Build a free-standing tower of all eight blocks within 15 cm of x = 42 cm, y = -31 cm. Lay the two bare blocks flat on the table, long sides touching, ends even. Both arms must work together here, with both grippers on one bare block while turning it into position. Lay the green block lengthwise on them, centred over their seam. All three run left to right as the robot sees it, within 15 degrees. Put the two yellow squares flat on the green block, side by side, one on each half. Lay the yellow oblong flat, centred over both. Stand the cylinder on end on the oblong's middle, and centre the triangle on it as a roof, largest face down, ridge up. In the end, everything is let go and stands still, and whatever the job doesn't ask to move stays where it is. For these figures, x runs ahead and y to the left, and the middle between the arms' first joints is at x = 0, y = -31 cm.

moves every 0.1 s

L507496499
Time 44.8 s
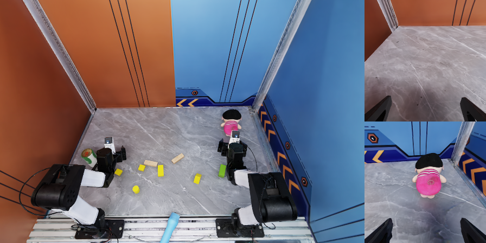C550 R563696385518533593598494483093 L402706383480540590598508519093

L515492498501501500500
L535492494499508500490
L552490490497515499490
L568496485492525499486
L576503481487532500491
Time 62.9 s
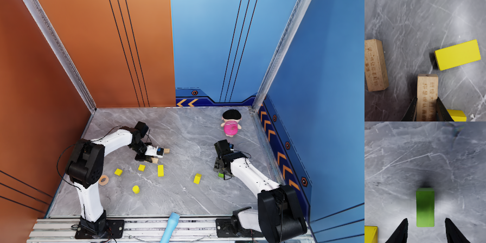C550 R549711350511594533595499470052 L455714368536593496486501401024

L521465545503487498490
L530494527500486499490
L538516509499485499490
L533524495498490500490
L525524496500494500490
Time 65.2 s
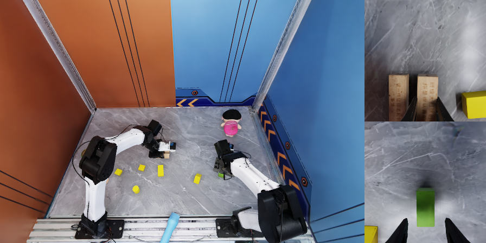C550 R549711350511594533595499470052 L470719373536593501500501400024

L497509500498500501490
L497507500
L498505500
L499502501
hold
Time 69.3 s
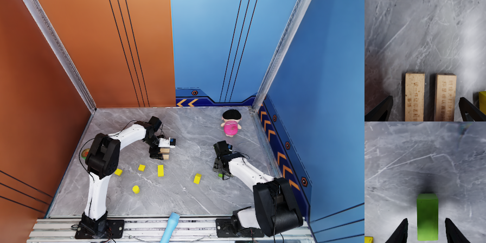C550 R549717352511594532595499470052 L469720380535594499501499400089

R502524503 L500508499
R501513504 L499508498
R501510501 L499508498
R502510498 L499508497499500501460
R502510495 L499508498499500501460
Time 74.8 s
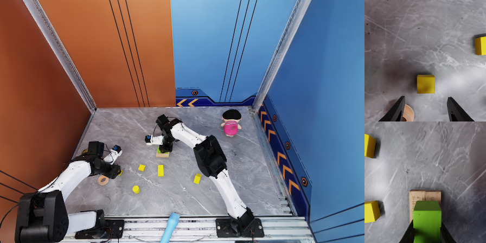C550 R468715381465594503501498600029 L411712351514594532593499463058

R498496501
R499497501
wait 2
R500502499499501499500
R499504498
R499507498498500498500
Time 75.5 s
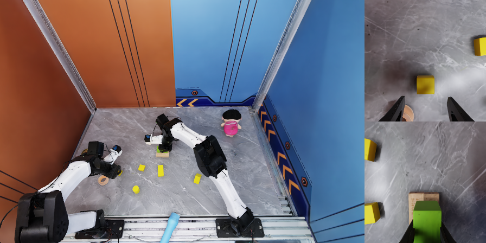C550 R467714382464593503500497600029 L411712351514594532593498463058

R500509496498500498500
R500508497
R502507496
R502506496 L500508501499498500500
R502505497 L501516504
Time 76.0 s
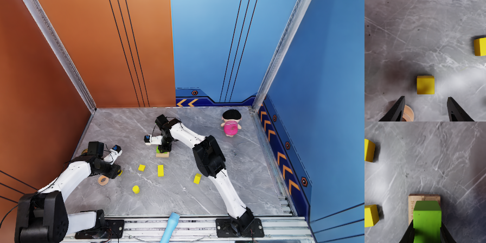C550 R466716382464593502500498600029 L411712351514593533593499463058

R502506497 L502525506500496500500
R502505497 L502531508499496500500
R502505497 L502526508500496501500
R502504497 L501518510501498501500
R503504497 L500509510502498501500
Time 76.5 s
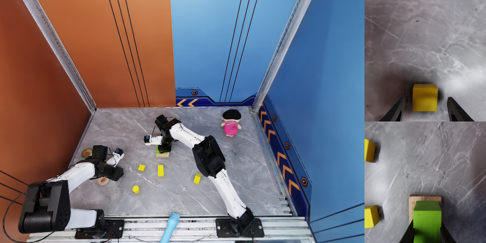C550 R466716381464593502500498600030 L411721352515594532594497466058

R503504498 L499505507
R503503499 L500504503
L500505501
R501501500500500499525 L500505500
R501501500500500499525 L500505500
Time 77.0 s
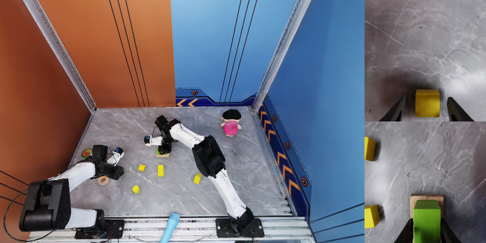C550 R467717381465594501500499600038 L411721354514593534594498467058

R501501500500500499515 L500504499
L500503499
hold
hold
L500501500500500501464
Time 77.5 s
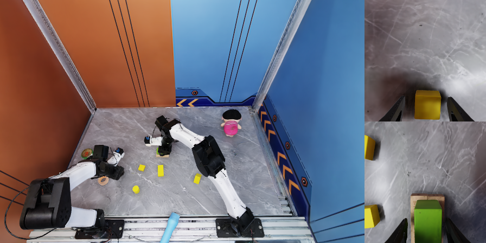C550 R467717381465594501500499600053 L411722354513594533595498468049

L500500500500500500464
R500498501 L500500500500501500481
R500498501 L500500499500500500492
R499498501 L500500499500500500492
R499498501 L500500499500500500492
R497483503503500503500
R496467505505500505500
R495455505508500507500
R495444506510500508500
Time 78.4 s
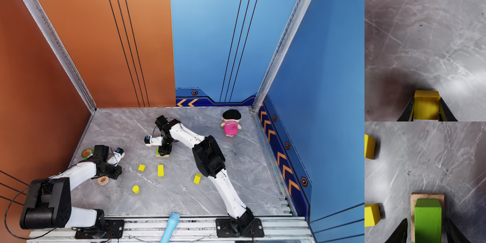C550 R467717381466594501500499600053 L411722354513594533595499467030

R500444505510501508500 L502492500
R506452503509503506500 L504485501
R521466496510515506500 L521471510500510500490
R532476491511526508500 L537458520501519500490
R540479486512543511500 L559453532503536499490
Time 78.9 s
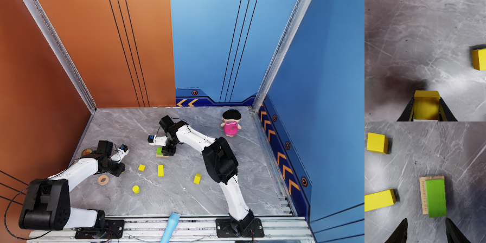C550 R476708374465593512514493599053 L419714357516593532590500456030

R535472494516555516500 L571461531501548498490
R532471495518561518500 L578474522497557498490
R531475491517563518500 L579479516496562498490
R535482486516564516500 L578481517497561498490
R541486483516564515500 L576482520498559497490
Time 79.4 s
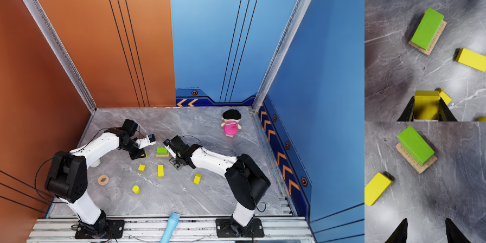C550 R492707361478587544573485566053 L449705371533593514540499408030

R546489480516564514500 L569487521499549497490
R551491477516564512500 L562492520499540497490
R552493476516563511500 L548498514500525498490
R554496473516562509500 L537503511500514498490
R552499473516558508500 L522507504499506499490
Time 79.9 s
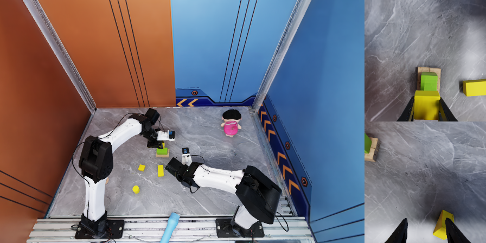C550 R505708349505581559599487509053 L470704381537593504503503400030

R550500473516554507500 L514509504499502500490
R539503479513539506500 L507508502
R530508485509526504500 L505505502500500500490
R518508493505514503500 L504502503
R509507499504506503500 L503502501
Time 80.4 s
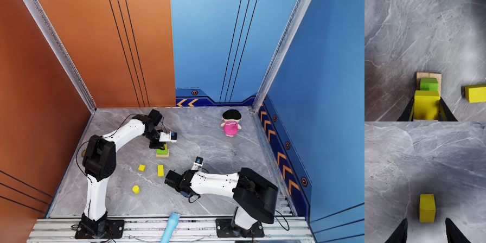C550 R514710340525577559593497465053 L472707381537593502501502400030

R504505501502503502500 L503502500
R504505501 L502502500
R504502501 L502502500
R504502500 L502502499
R505502500 L502502499
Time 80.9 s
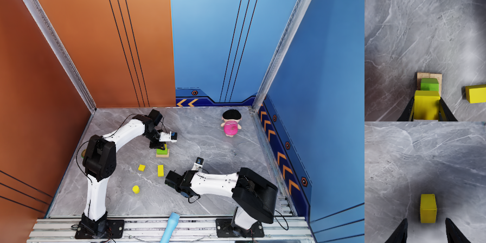C550 R514711340524577559593499464053 L472707381536593502501502400030

R505502500 L502501500
R505502500
R505501500
R504500501 L501497501
R502499501 L501496501
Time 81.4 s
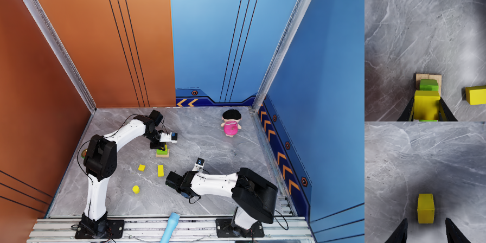C550 R515712340525577559593498463053 L472708381536593502501501400030

R501498501 L501497500
R500498501 L500498500
R501498501
R501498502
R501498501
R500498501
hold
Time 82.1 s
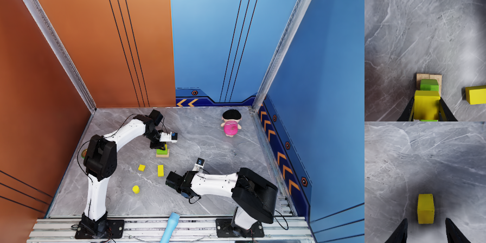C550 R515712340525577559593498463053 L472708381536593502501501400030

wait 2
L501502499500500500490
L502505497499500501490
L502507497498501501490
L502509496
L502510497
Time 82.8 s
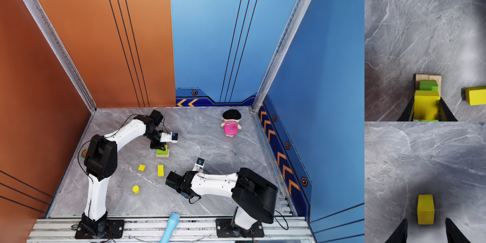C550 R515712340525576560593498463053 L473709380536593501501501400030

L501509497
L501508497
L501507497
L501507497
L501507497
L501507497
L501507498
L500507498
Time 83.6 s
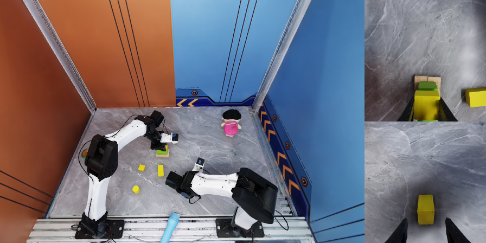C550 R515712340525576560593498463053 L473709380536593501501500400030

L500505498
L500502499499500501525
L500500500499500500525
L500499500500500500517
L500498501
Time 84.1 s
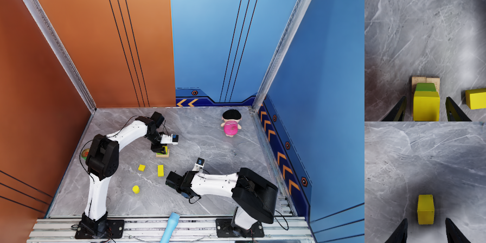C550 R515712340525576560593498463053 L473711379535594499500499400054

L500497501
L500497501
L501486502503500499500
L501475503505500497500
L502466504507500496500
L502458505509500495500
L496454501508501496500
L490455496506501497500
L470463480503506499500
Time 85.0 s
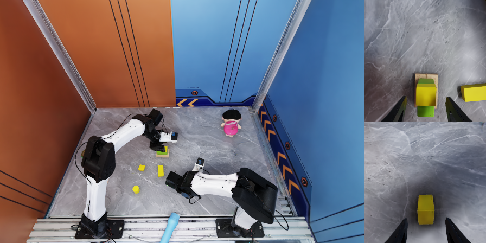C550 R515712340525576560593498463053 L473704379537593502499503400054

L451471466501511500500
L433486454500515501500
L426498451499518502500
L436510458500517501500
L447517466502516501500
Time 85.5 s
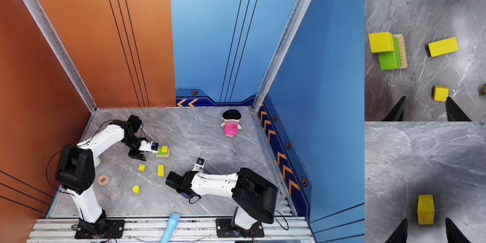C550 R515712340525576560593498463053 L448704362534594493485498401054

L464519476502512500500
L476518485503508500500
L489512495504505499500
L495509499504502499500
L498503501503501499500
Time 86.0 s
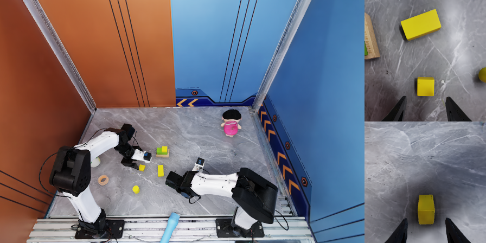C550 R515712340525576560593499463053 L440712357533594490478497403054

L498502501
L498500499
L498500498
L497500496
L497500496
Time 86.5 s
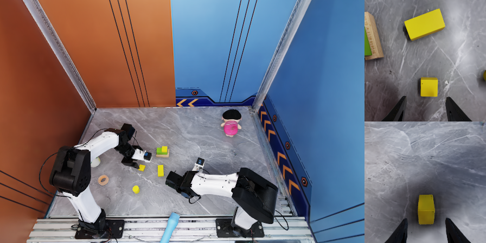C550 R515712340525576560593499463053 L441712358534594491478499402054

L497500496
L497500496
L497499496
L498498498
L499497500
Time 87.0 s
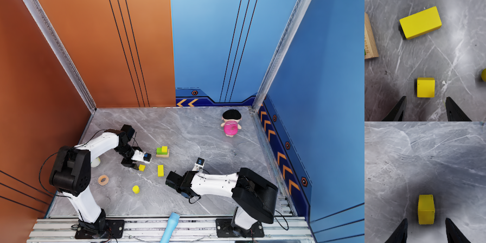C550 R515712340525576560593499463053 L440713356533594490477498403054

L499496500
L500496500
L500497500
hold
hold
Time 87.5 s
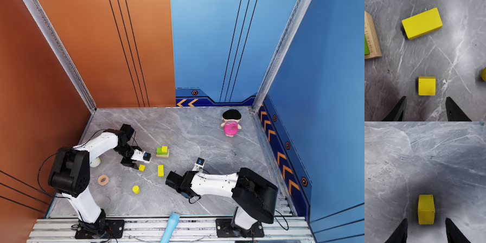C550 R515712340525576560593499463053 L440712357534594491478499403054

hold
L501508499
L502516498
L503526499
L506531501500499501500
L507529504
L506526504
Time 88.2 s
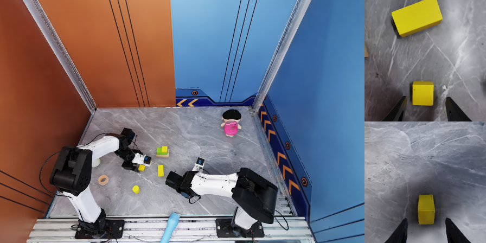C550 R515712340525576560593499463053 L440718355534594491478499402054

L505518504
L504513503
L504510502
L503510500
L503510499
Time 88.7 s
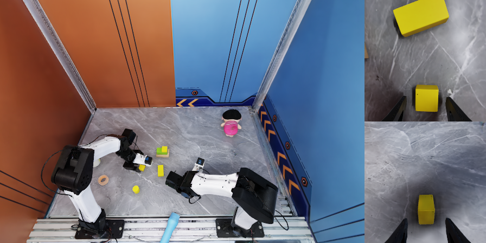C550 R515712340525576560593499463053 L441721356534594492479500402054

L502509499
L501505500499500501467
L499503500499500501467
L499501500500500501483
L499501500500500501493
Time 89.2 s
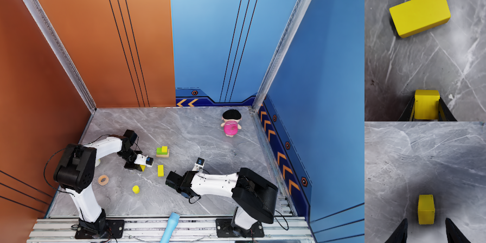C550 R515712340525576560593499463053 L441722356534594491479499402029

L499501500500500501493
L499501500500500501493
L499492501
L500483503501500500490
L508468513501497500490
L516453523501493500490
L528447540502487500490
L533452547500482500490
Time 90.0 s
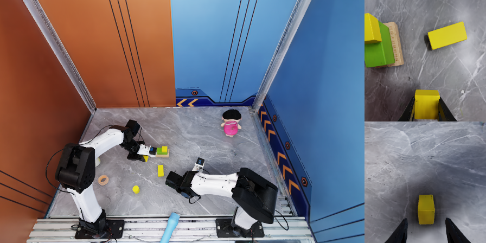C550 R515712340525576560593499463053 L446711365535594497483503402029

L533470547498481501490
L530483544498482502490
L525495532499487501490
L522501523501492499490
L515505508500496499490
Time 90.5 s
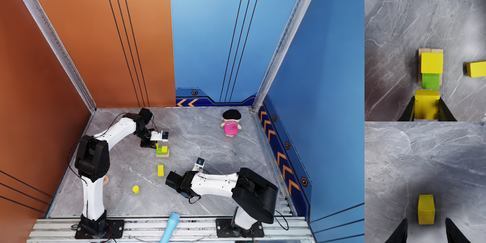C550 R515712340525576560593499463053 L461706381534594502500502400029

L511506502500498498490
L508502501500499498490
L505501500
L503500500
L503500500
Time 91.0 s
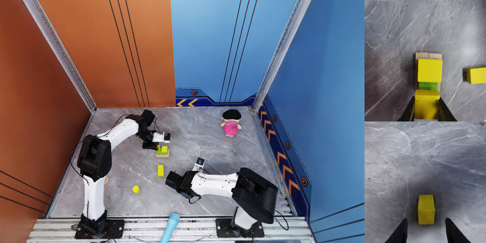C550 R515712340525576560593499463053 L462708381534594501501501400029

L503498501
L503498502
L503498501
L502497501
L502497501
L502497501
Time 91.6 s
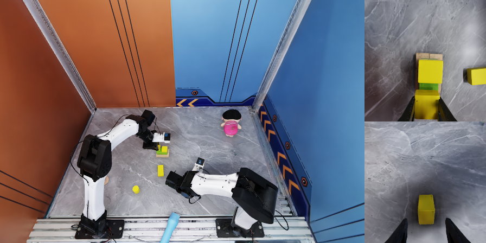C550 R515712340525576560593499463053 L463709381534594501501501400029

L502496501
L502497500
L501497500
L501497500
L500497500
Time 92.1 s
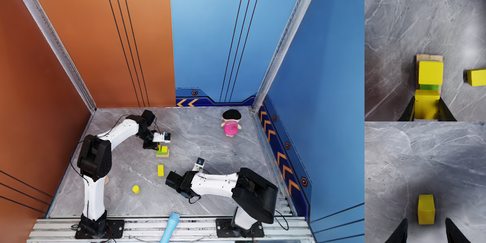C550 R515712340525576560593499463053 L463708381535594501501501400029

L500497500
L500498500
L500498500
L500498500
L500498500
L500498500
L500498500
L500498500
L500498500
L500498500
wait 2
L502499499499500500490
L504501498
L506502498
L507504497
L505506498498500500490
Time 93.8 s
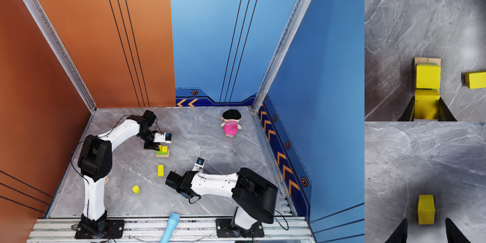C550 R515712340525576560593499463053 L465708380535594501501501400029

L503507499
L501507501
L501508501
L501507501
L501508501
L501507501
L501507501
L501507501
L500507500
L500507500
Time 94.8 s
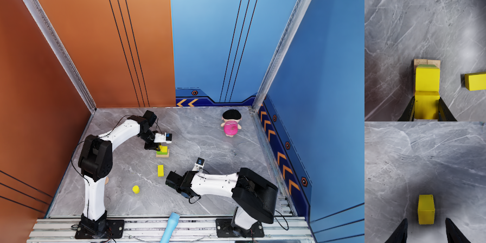C550 R515712340525576560593499463053 L465709380536593500501500400029

L500506500
L500504500
hold
L500500501499500501526
L500499501500500501526
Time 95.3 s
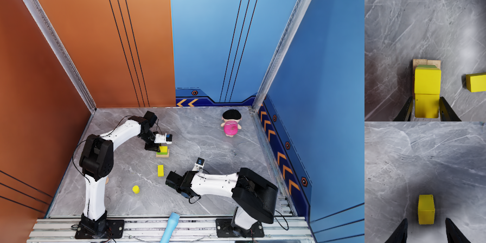C550 R515712340525576560593499463053 L465710380535594499501499400036

L500499501500500500517
L500498500
L500498500
L500498499
L500487501502500499500
L501476502505500498500
L501468503507500497500
L501460504509500496500
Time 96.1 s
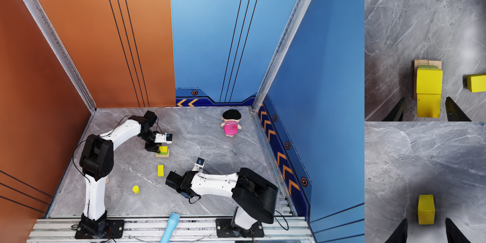C550 R515712340525576560593499463053 L465710380536593500501499400053

L499459499508500497500
L497462494505499498500
L498468480503496499509
L499474468503493499509
L500488450501490499521
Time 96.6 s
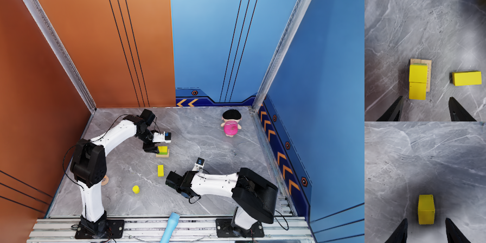C550 R515712340525576560593499463053 L466700373538593503504502400066

L501501444501488500517
L501514453501488500517
L501521465502489501509
L501521482503492501500
L500519493504494501500
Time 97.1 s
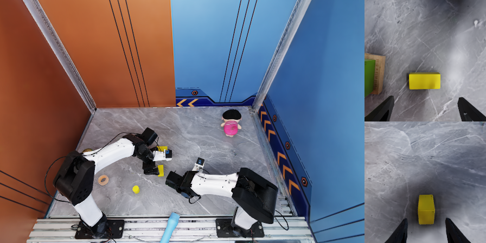C550 R515712340525576560593499463053 L466708352535594500512495401086

L501511502505496500500
L501507505505498500500
L501503506504499500500
L500503505503499501500
L498504503
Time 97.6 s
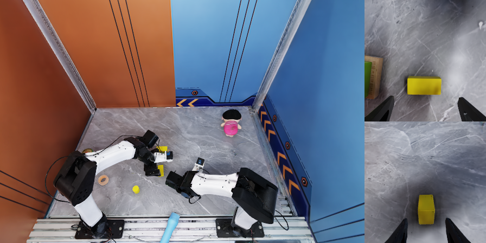C550 R515712340525576560593499463053 L467711352536593502515496401086

L498504503
L497504503
L497504503
L497504503
L497504502
L497504500
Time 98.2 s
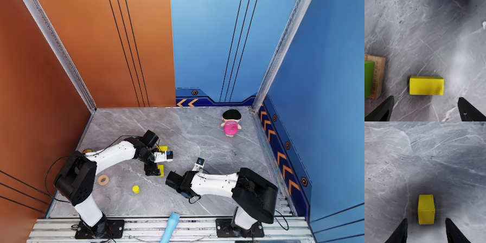C550 R515712340525576560593499463053 L467711353535594503515498401086

L498503499
hold
hold
hold
hold
L502508500
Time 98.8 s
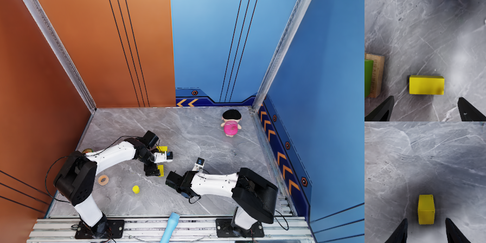C550 R515712340525576560593499463053 L467712352534594504515499401086

L503516500
L504525500
L506529500
L506523503
L506515505
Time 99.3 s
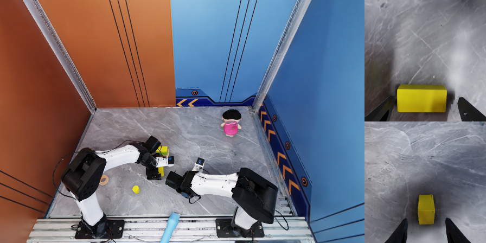C550 R515712340525576560593499463053 L468722351533594502515497401086

L505505506503500498500
L504500505502500498500
L502499503
hold
hold
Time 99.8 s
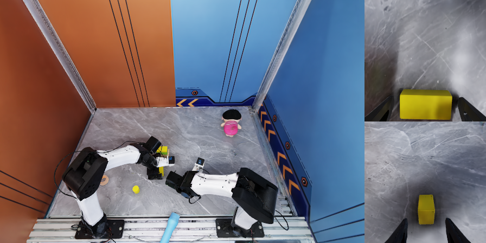C550 R515712340525576560593499463053 L468722352534594504515498401086

hold
L501500500500500500465
L501500501500500500465
L501500501500500500482
L501500500500501500492
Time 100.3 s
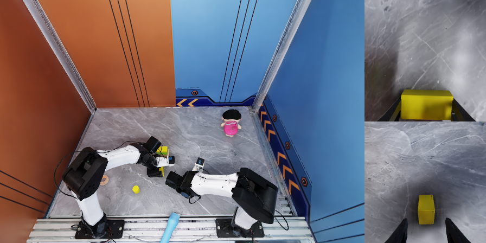C550 R515712340525576560593499463053 L468723352534594504515498401060

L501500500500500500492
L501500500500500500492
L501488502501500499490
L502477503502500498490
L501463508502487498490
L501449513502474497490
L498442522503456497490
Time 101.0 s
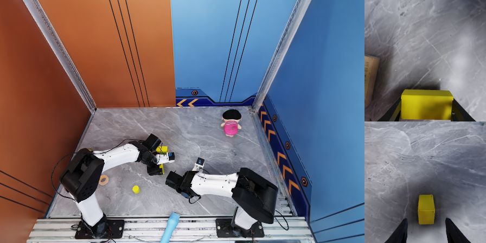C550 R515712340525576560593499463053 L469718354534594506524497403060

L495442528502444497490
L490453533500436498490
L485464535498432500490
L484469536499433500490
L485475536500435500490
